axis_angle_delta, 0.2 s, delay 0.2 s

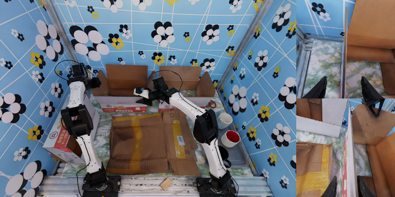R 433 132 214, 13 86 -49, 96 1 26, 32. L 570 433 213, 70 -14 -70, 2 -98 21, 55. Camera -124 62 886, 64 1 -76, 2 -100 1

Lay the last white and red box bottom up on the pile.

right position: -0.1 0.2 -0.3; rotation: -0.69 0.63 -0.35 0.3; gripper: 3.2
left position: 0.2 0.0 0.3; rotation: 0.10 -0.95 0.29 0.5; gripper: 5.5
